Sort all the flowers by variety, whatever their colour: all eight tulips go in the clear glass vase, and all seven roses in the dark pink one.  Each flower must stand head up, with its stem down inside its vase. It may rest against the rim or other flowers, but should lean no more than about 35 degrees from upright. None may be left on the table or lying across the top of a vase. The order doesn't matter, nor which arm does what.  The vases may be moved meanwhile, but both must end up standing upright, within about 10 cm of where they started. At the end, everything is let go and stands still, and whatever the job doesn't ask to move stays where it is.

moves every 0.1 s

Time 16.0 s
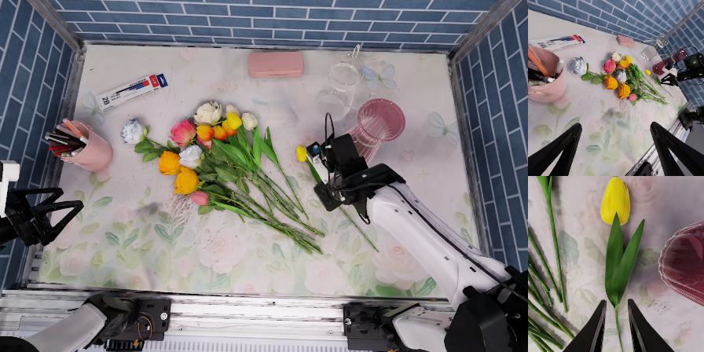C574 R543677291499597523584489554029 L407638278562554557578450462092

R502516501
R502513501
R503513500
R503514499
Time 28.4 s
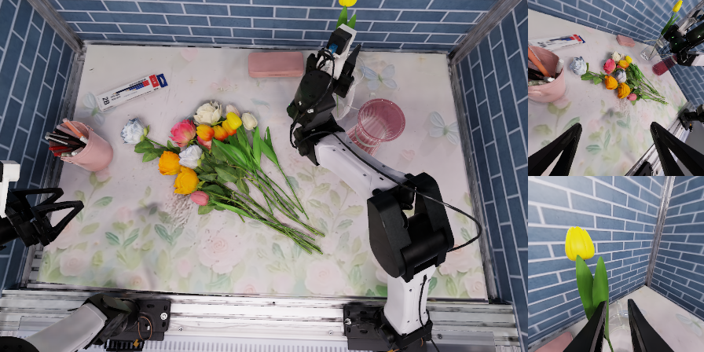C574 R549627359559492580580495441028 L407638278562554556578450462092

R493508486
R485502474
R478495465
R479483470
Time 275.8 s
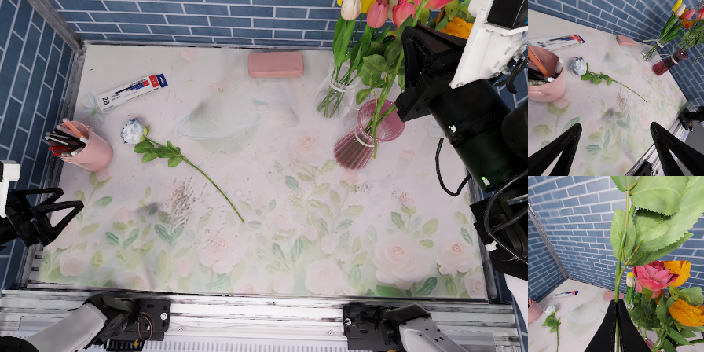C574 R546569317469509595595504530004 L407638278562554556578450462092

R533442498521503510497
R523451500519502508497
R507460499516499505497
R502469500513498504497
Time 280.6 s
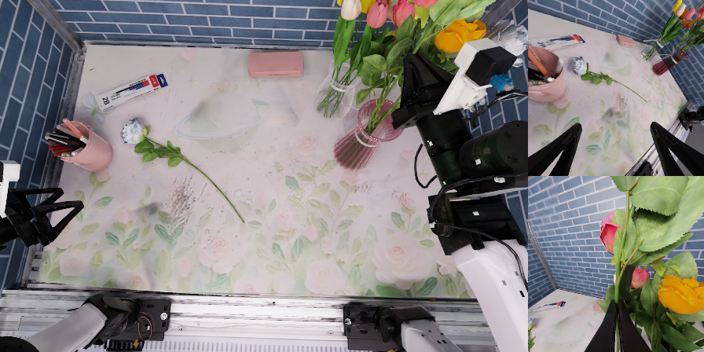C574 R556591323473492596596507528004 L407638278562554556578450462092

R506515494506500501497
R507521494505500501497
R507521494506500501497
R506517495506500501497
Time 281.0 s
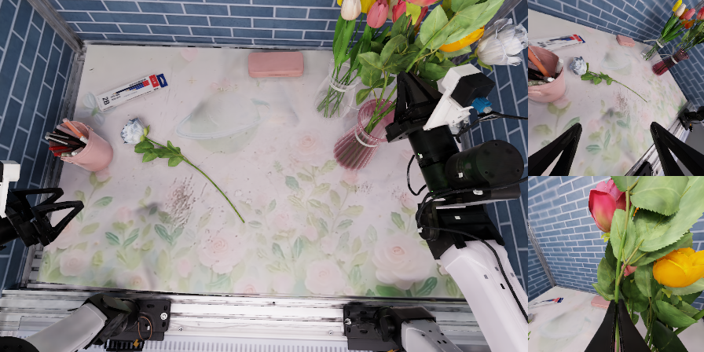C574 R558600322473492596596506527004 L407638278562554556578450462092

R506522496505500501497
R506525498505499501497
R505523498504500501497
R505524499
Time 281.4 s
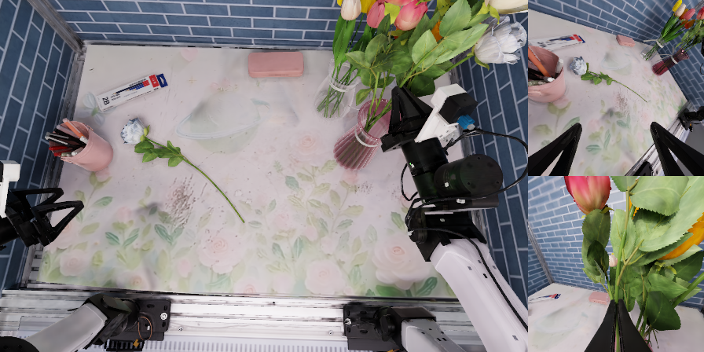C574 R559609322473491596596506527004 L407638278562554556578450462092

R504517498504499501497
R504512497504499501497
R503512498
R501507498502499501525
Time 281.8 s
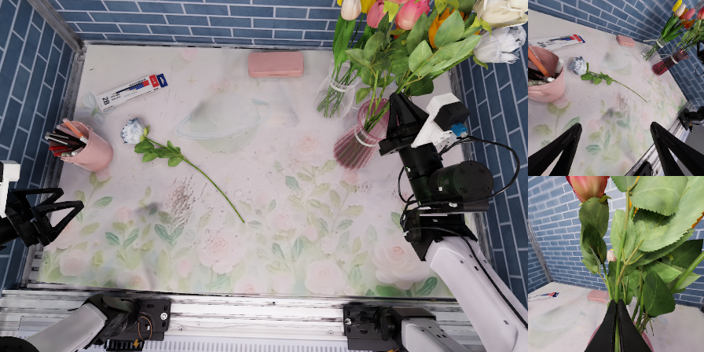C574 R560613321473489596596505528007 L407638278562554556578450462092

R500504498502499501525
R500504498501500501518
R501506499
R501508499
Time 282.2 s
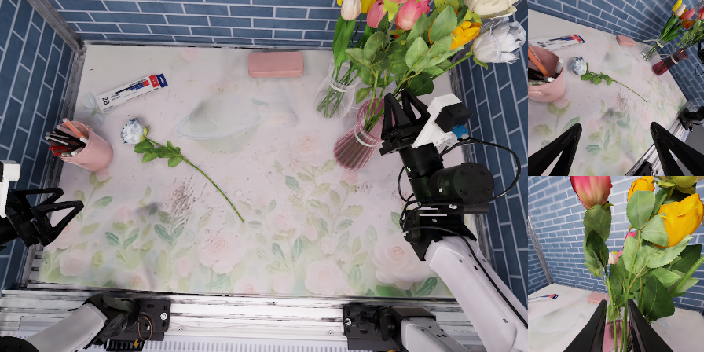C574 R560612321473486595596504528028 L407638278562554556578450462092

R501509499
R505507485
R510502471
R514494459
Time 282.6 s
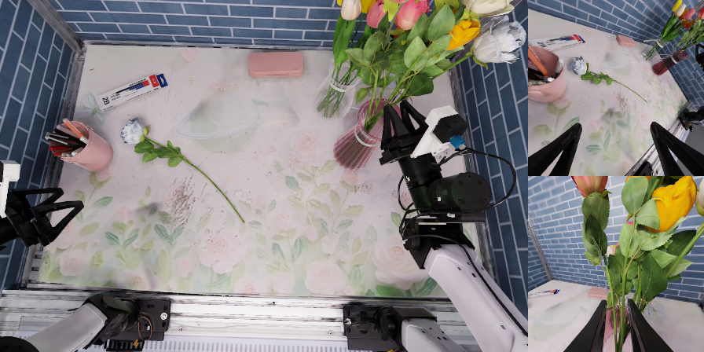C574 R562616316474489596596505527028 L407638278562554556578450462092

R510486465
R496490467497497499500
R484503468489495496500
R480511467485495495500
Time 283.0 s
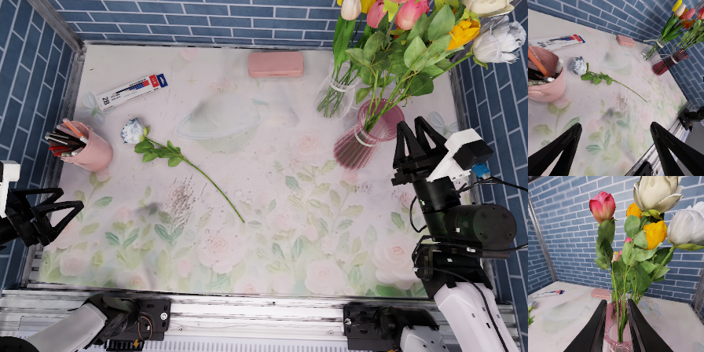C574 R563609306473486595596504528028 L407638278562554556578450462092

R469515473482495492500
R462521483478495490500
R464522492478497489500
R468515493480499488500
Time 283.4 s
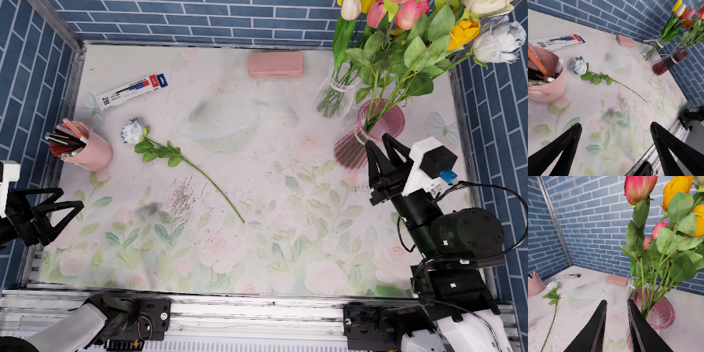C574 R547612298462505592592503538028 L407638278562554556578450462092

R469513493481500487500
R471511493482500487500
R471512493482500486500
R471512492482500486500
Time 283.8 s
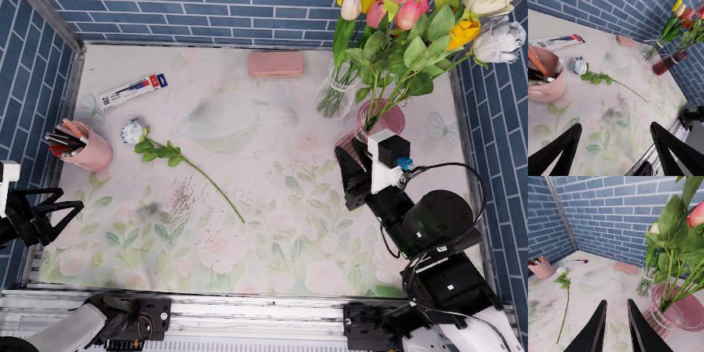C574 R534615297458525587590500544028 L407638278562554556578450462092

R474511492484500487500
R473511491484500487500
R473511490484499487500
R475509491485499489500
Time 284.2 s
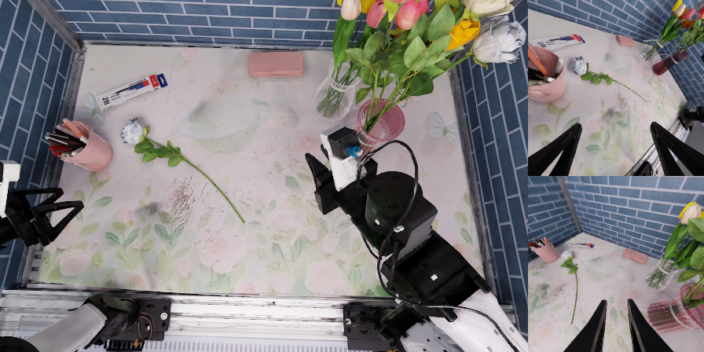C574 R522619295457543579587497549028 L407638278562554556578450462092

R474510490484499489500
R473511489483499488500
R475509489485499489500
R475511488485498489500
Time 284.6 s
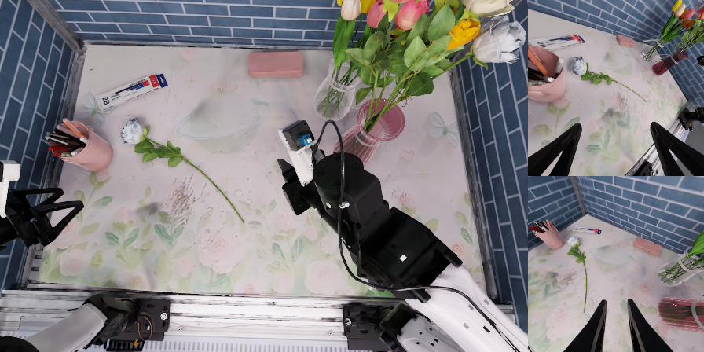C574 R511622293458559569584496554028 L407638278562554556578450462092

R475514487483498488500
R478511488485498489500
R475512487484498488500
R475514485483497487500
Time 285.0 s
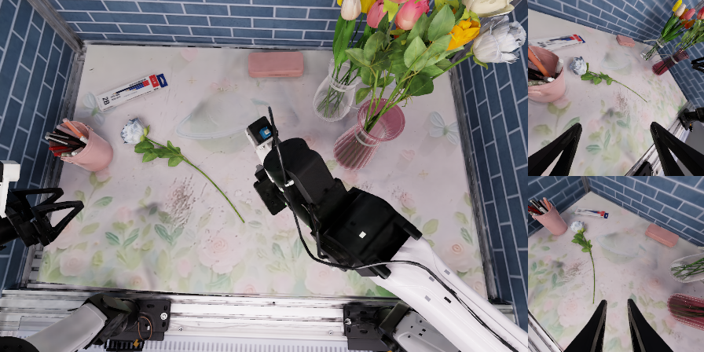C574 R500627291462573557581497558028 L407638278562554556578450462092

R477511486485497489500
R477514485484496488500
R480515482483496488500
R478512483484496489500
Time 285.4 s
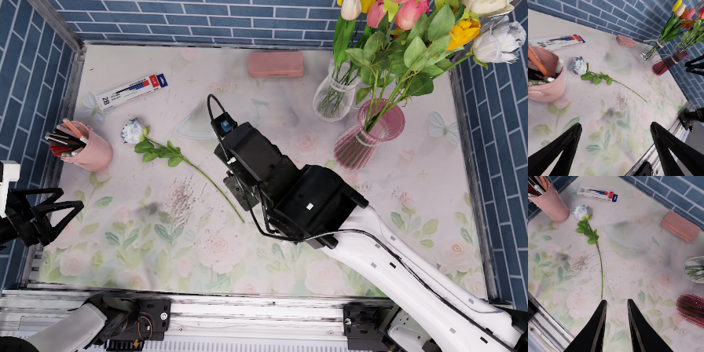C574 R490630290467583545578498562028 L407638278562554556578450462092

R488510483487497492500
R493509483488497492500
R495507484489498492500
R491504487491497493500
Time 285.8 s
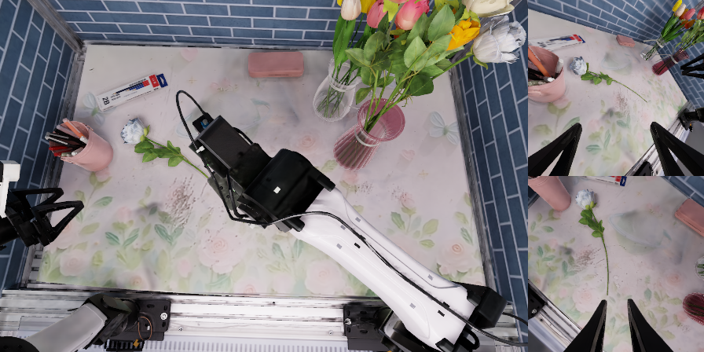C574 R485633289471589536577499564028 L407638278562554556578450462092

R492506486491497493500
R496507485491498493500
R497505487492498494500
R497504487493498495500
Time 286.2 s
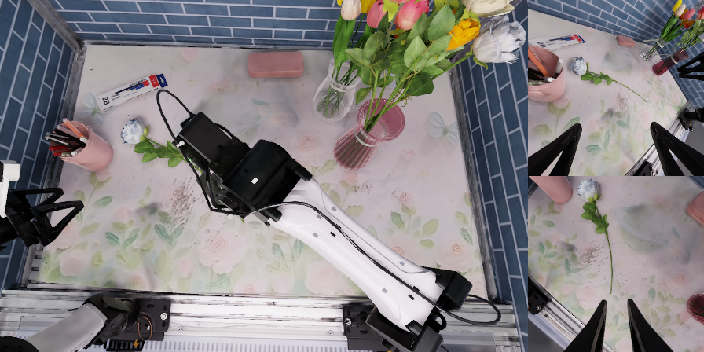C574 R482635288473592530575500566028 L407638278562554556578450462092

R497504488493498495500
R497504487493498495500
R499503488494499495500
R502503489496499496500
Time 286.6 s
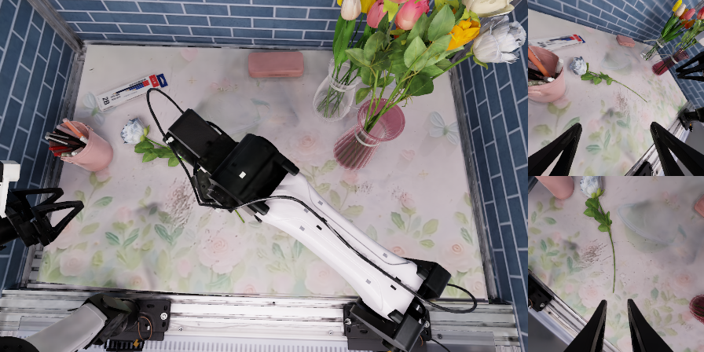C574 R479635287475593527575501567028 L407638278562554556578450462092

R504502489497499496500
R504501490497499497500
R504501491497499497500
R504500491497499497500
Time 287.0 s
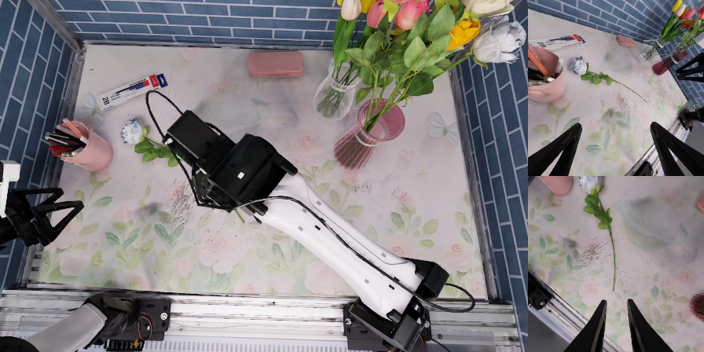C574 R480636286476594525574501567028 L407638278562554556578450462092

R503500493498500498500
R501500495
R501501498
hold
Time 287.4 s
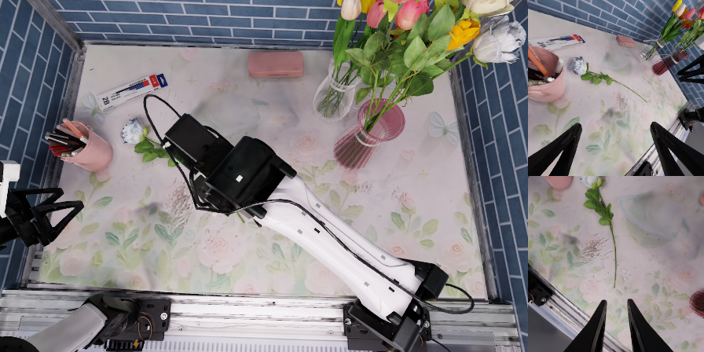C574 R480636285477594524574501567028 L407638278562554556578450462092

hold
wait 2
R496514505499499499493
R492528509499499498493
R488541513498498497495
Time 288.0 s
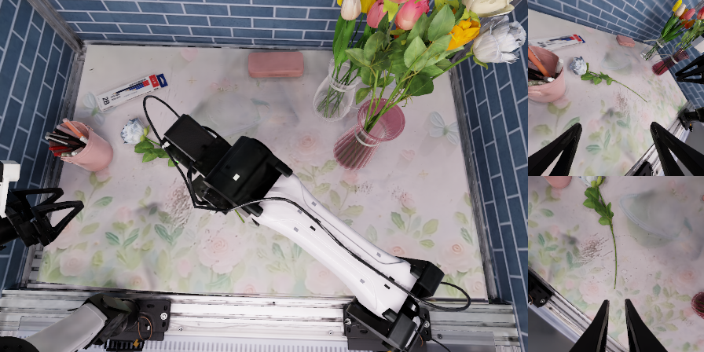C574 R480637285477595523574501567021 L407638278562554556578450462092

R490539512498498497500
R489539513499498497500
R488537514500497498500
R487540517500497498500
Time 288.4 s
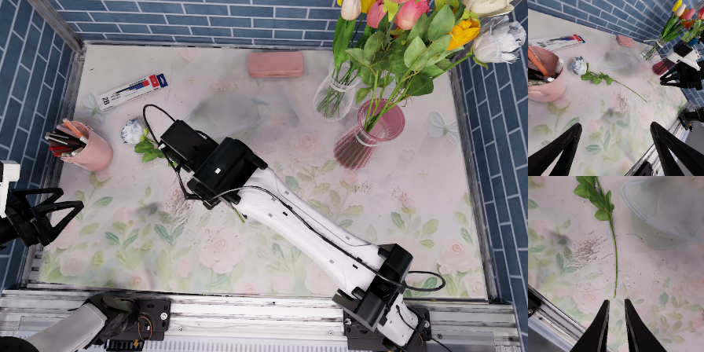C574 R476651288481596520574500568021 L407638278562554556578450462092

R490536515499497498500
R491538515499498497500
R491536517500498498500
R488536520500498499500
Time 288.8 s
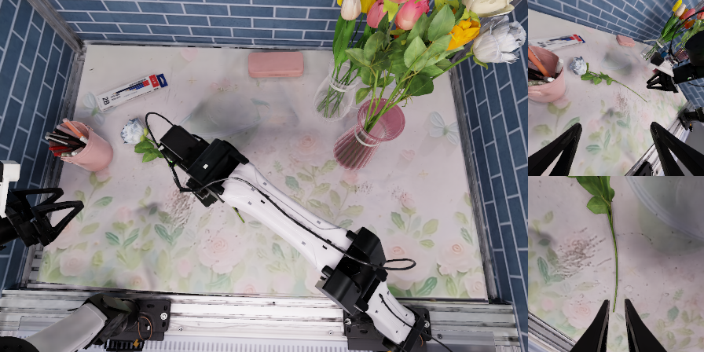C574 R473664290485598517573499569021 L407638278562554556578450462092

R490528518
R492529516
R494527513
R494528512
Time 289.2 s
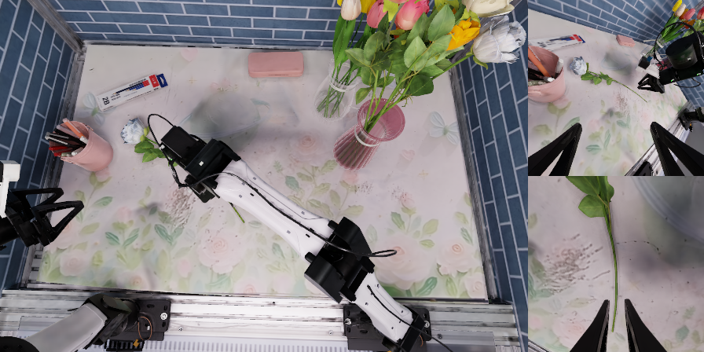C574 R470672294485597517572499569021 L407638278562554556578450462092

R497526510
R499527508
R500524508
R501519507
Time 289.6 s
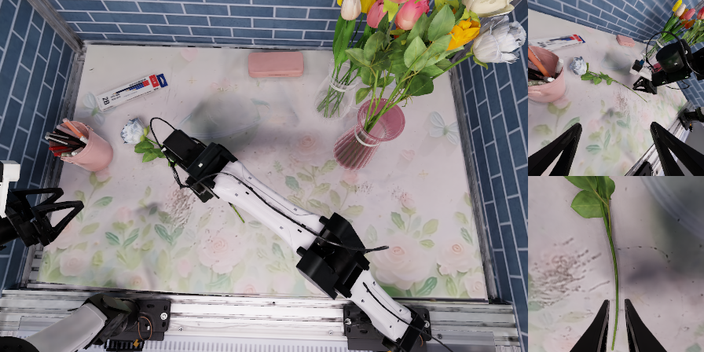C574 R468678295484597517572499569021 L407638278562554556578450462092

R501519507
R502518506
R503516505
R504516505
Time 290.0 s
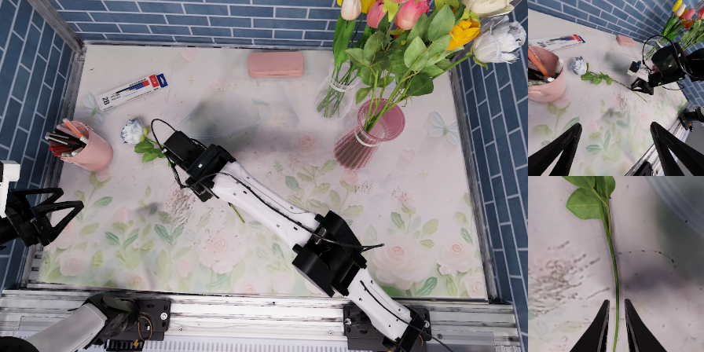C574 R467681296484597518572500569021 L407638278562554556578450462092

R504516505
R502516503
R500515501
R500513501
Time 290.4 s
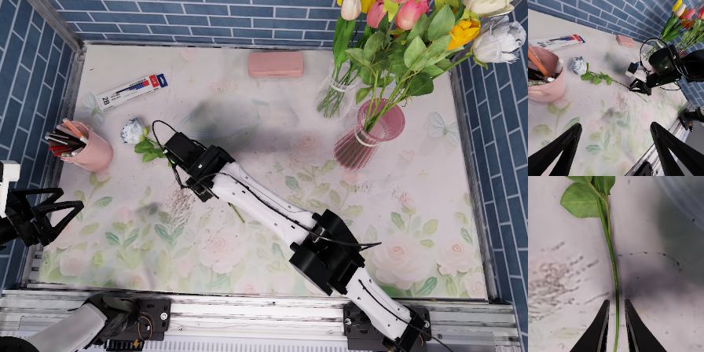C574 R467684296484597517572499569021 L407638278562554556578450462092

R500510501
R501506503
R500502503
R500502503
R500502503
R500502503
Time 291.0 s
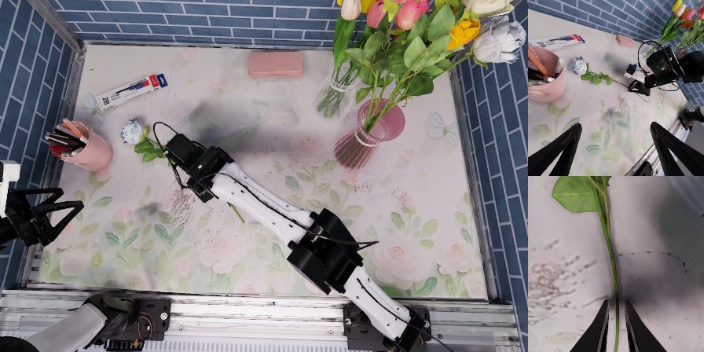C574 R467685296485597517572499569021 L407638278562554556578450462092

R500502502
R500502501
hold
hold
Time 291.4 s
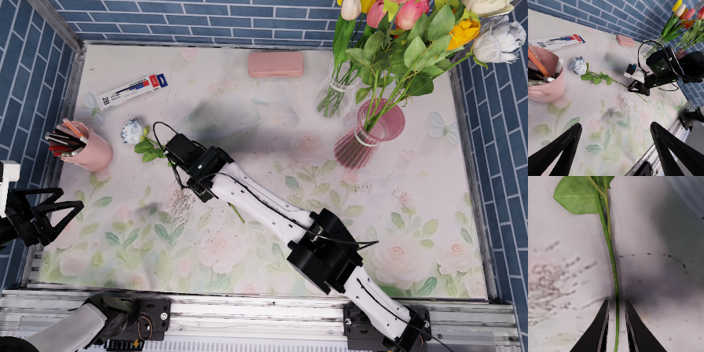C574 R467685296484597517572499570021 L407638278562554556578450462092

hold
hold
hold
hold
R500501500500500500480
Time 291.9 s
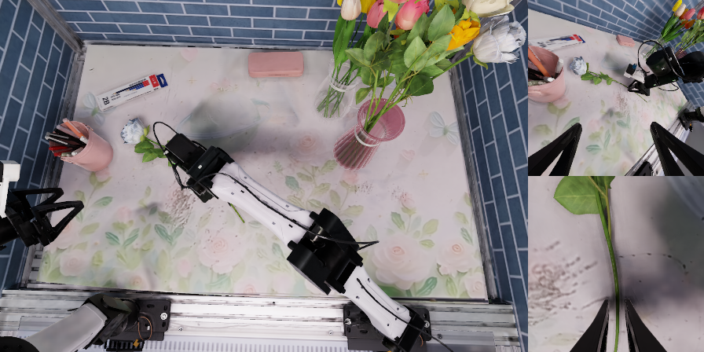C574 R467685296484597517571499570014 L407638278562554556578450462092

R500501499500500500480
R514498493500500500494
R528495487
R537494482
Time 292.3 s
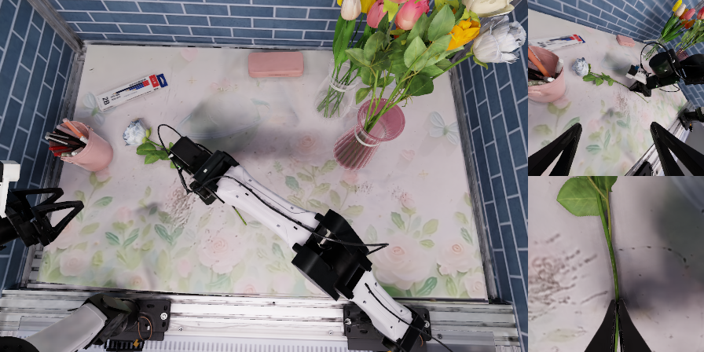C574 R470685294482597518571500570004 L407638278562554556578450462092

R542494481
R543494481
R542494481
R543494481
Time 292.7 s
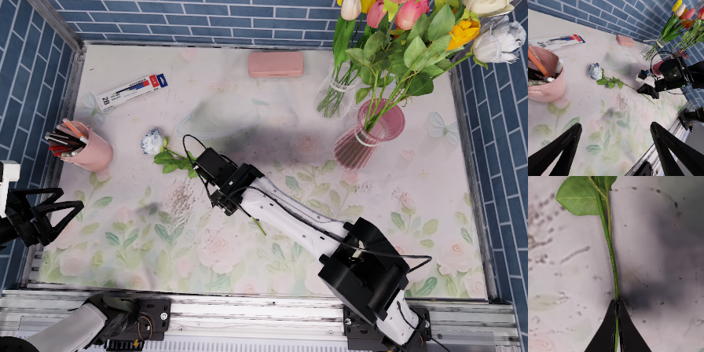C574 R482685288483597517571500570004 L407638278562554556578450462092

R541494481
R540494482
R530494486
R525495488
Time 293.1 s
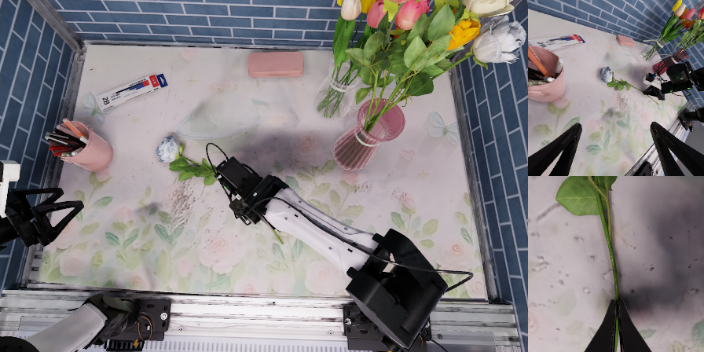C574 R492685283483597518571500570004 L407638278562554556578450462092

R522496489
R524497488
R523497489
R521498490
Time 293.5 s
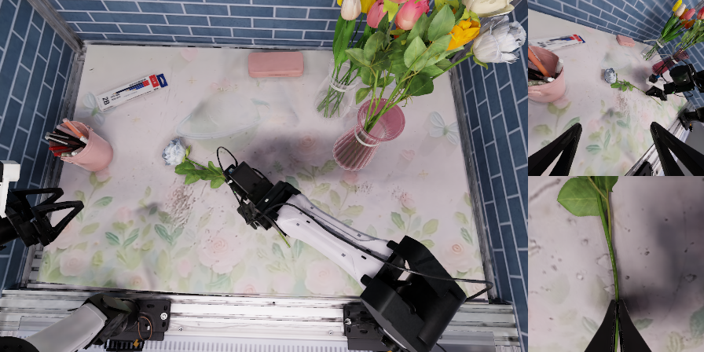C574 R497685281482597518571500570004 L407638278562554556578450462092

R519498490
R519499490
R519499490
R519499489498500497498
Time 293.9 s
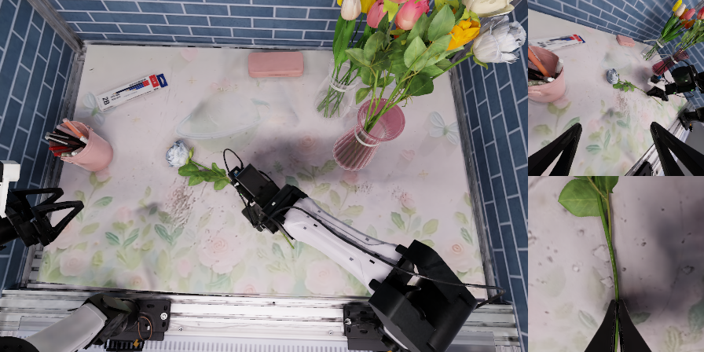C574 R499685280481596519571500570004 L407638278562554556578450462092

R518500490498500497498
R517500490498500497498
R516500491498500497498
R514500491498500497498
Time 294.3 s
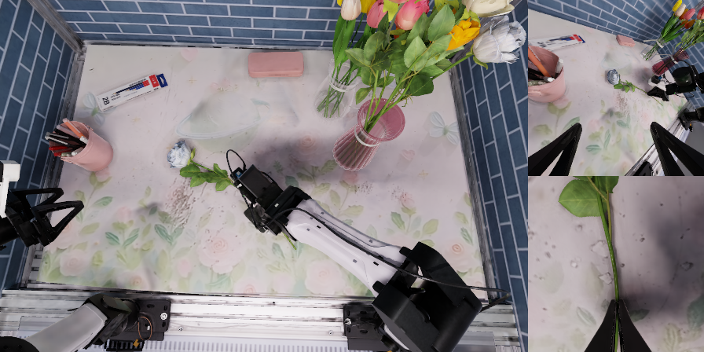C574 R500685280481596519571500571004 L407638278562554556578450462092

R514500492498501497498
R514500492498501497498
R514500492498501497498
R512500493498501497498
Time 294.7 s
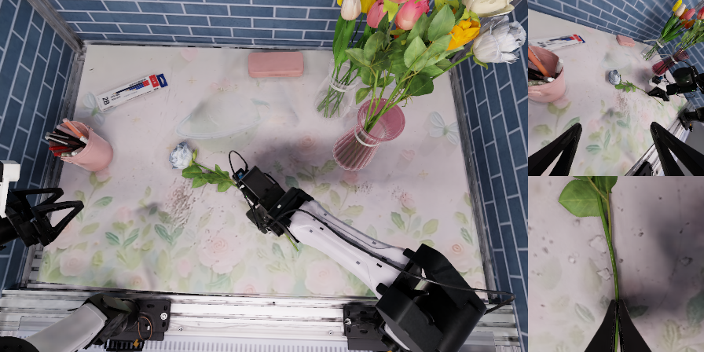C574 R501685279481596519571500570004 L407638278562554556578450462092

R508500494498500497498
R506500495498500497498
R506500496498500497498
R505500496
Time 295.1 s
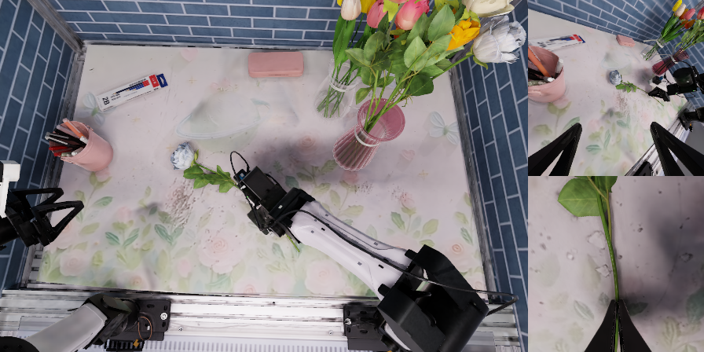C574 R502685278482597518571500570004 L407638278562554556578450462092

R504500497
R503500498
hold
hold
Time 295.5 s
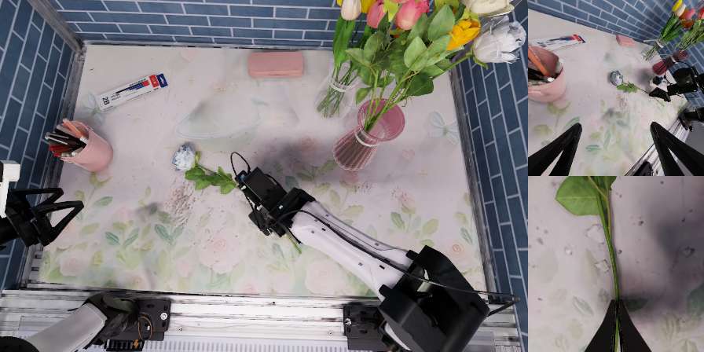C574 R503685277483597517571500570004 L407638278562554556578450462092

hold
hold
R500500500500500500522
R500500500500500500522
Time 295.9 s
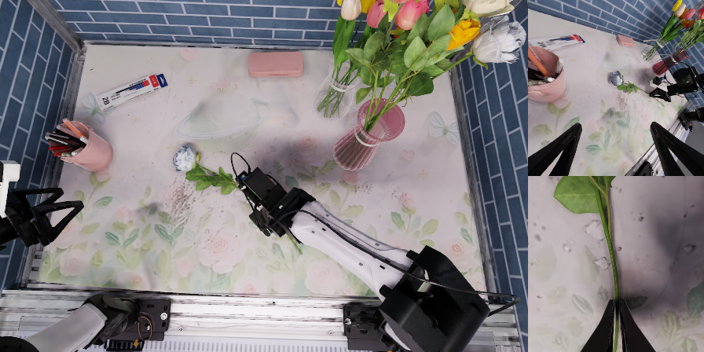C574 R504685276485598515571500570016 L407638278562554556578450462092

R486496509500497501516
R471493520502494502500
R456489530503491503500
R458489529504492506500
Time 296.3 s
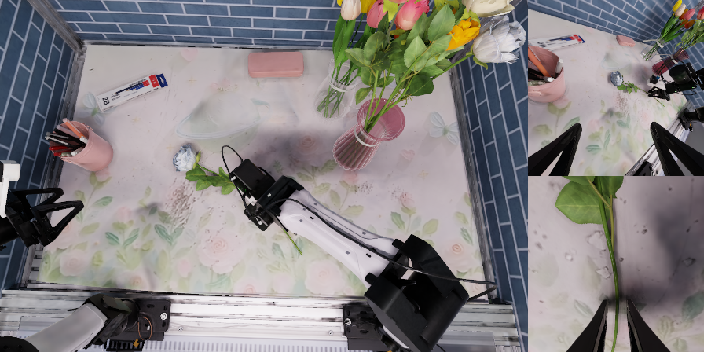C574 R500684280488599512568499573024 L407638278562554556578450462092

R457490528504491506500
R457493526503490505500
R450495529503489505500
R448499530503488506500
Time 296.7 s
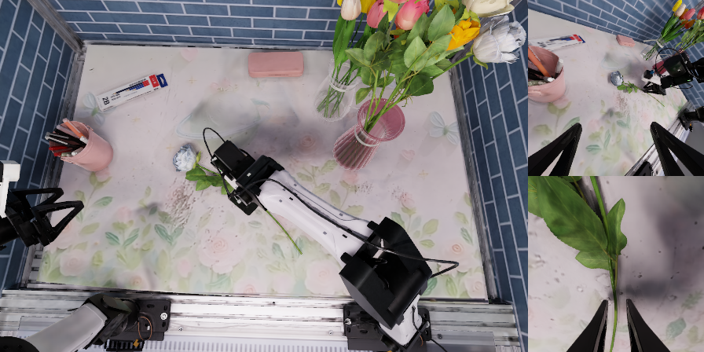C574 R491682289489599512562498578024 L407638278562554556578450462092

R452502525502488506500
R456504521502489505500
R466503513502492505500
R468502510502493506500
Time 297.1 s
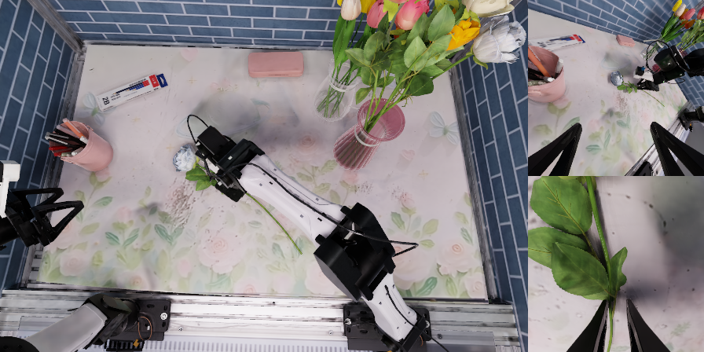C574 R484684295490599510556497583024 L407638278562554556578450462092

R469502509502493506500
R466502512503494507500
R467503511503494508500
R470503509502495507500
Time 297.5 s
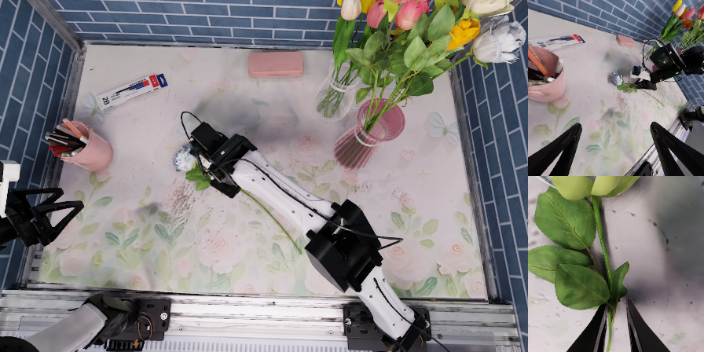C574 R481684297490599509553497585024 L407638278562554556578450462092

R471502508502495508500
R469501509503495508500
R470502508503495508500
R470502508503496508500
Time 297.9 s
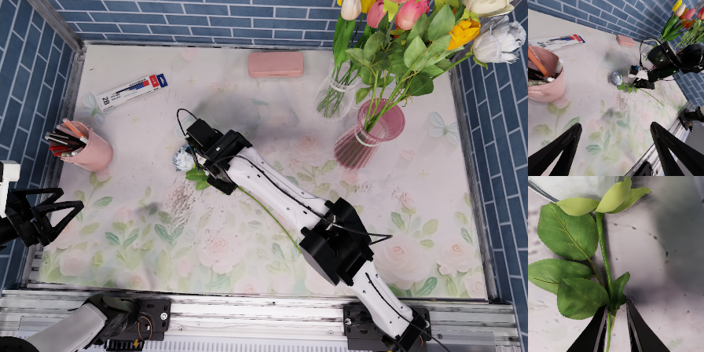C574 R479685299490599509550497586024 L407638278562554556578450462092

R473502506502497508500
R476501504502497508500
R477501504502497508500
R476501504503498509500
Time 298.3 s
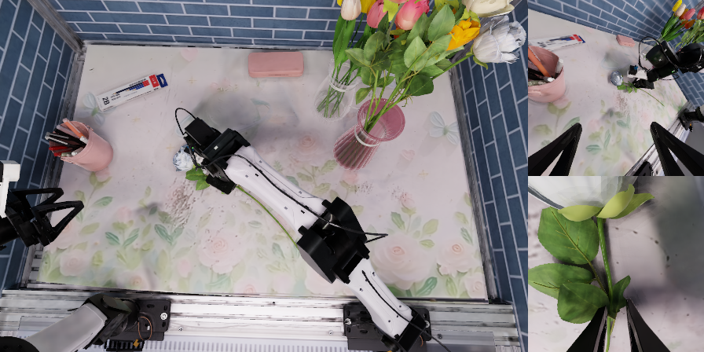C574 R478685299491599508550497587024 L407638278562554556578450462092

R476501504503498509500
R477501505503498508500
R482501505503499507500
R487501505502499505500
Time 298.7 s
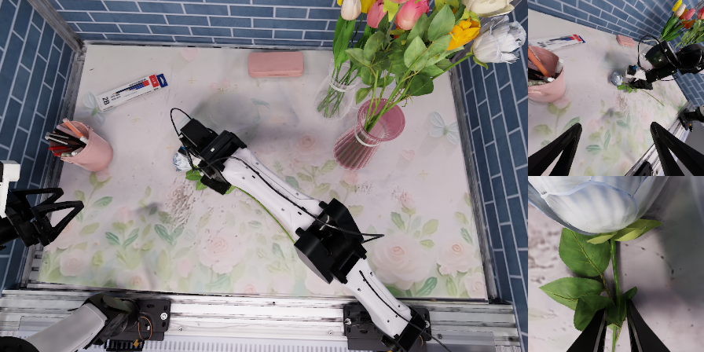C574 R474685299485598509548499588024 L407638278562554556578450462092

R494501504502500503500
R498501502
R501501502
R503502500
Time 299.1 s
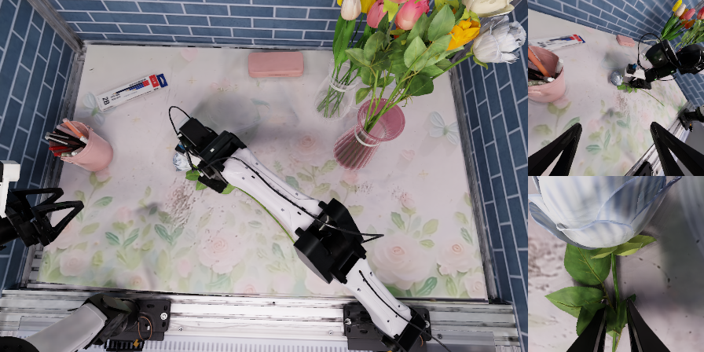C574 R472685301482598511548499588024 L407638278562554556578450462092

R504502499
R504502499
R504501499
R504501499
R502501499500500499476
R500500500500500500476
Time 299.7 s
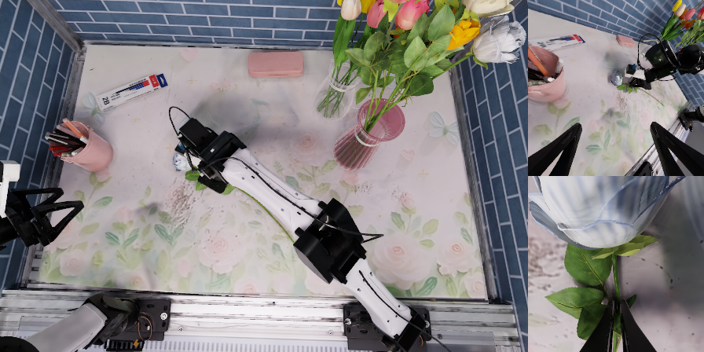C574 R471685300481598510548500588007 L407638278562554556578450462092

R501481500504500504491
R503462500507500507500
R505439498512501512500
R502416501517501518500
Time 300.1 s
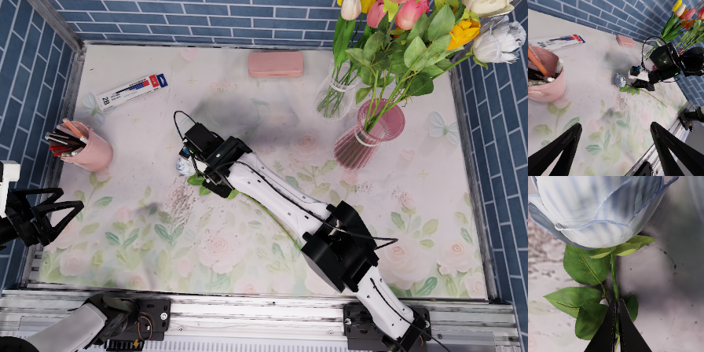C574 R475682297480597511548499588004 L407638278562554556578450462092

R495420507516501518497
R492411509519501521497
R495413506519501521497
R507414497519501520497
